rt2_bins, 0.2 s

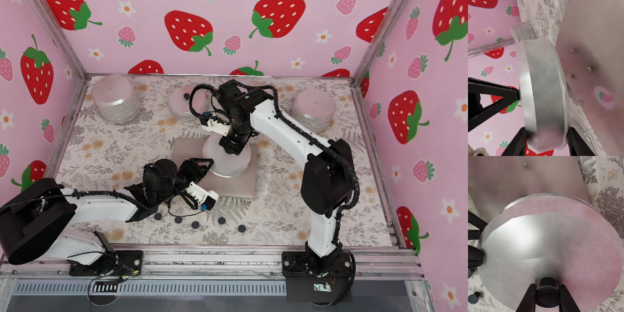R 313 -50 147, 10 21 -97, 89 -46 -1, 23. L 266 22 120, 66 -67 -35, -5 42 -90, 41. Camera -144 -49 891, 50 -1 -87, 0 -100 2

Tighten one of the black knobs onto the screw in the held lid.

0 128 128 127 134 147 53 212 128 128 128 128 128 128 173
